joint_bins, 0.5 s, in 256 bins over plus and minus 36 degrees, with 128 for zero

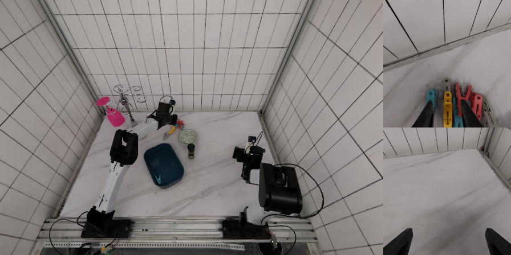R joints -10 89 22 41 -5 2, 376 -357 83, 89 -7 -44, -11 -99 -7, 93. L joints -22 150 125 -15 -1 -1, 636 53 63, 72 -28 -63, -36 -93 0, 32. Camera -145 -74 870, 65 1 -76, 1 -100 -1

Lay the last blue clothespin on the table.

128 128 128 128 128 128 255 128 129 130 127 128 128 88
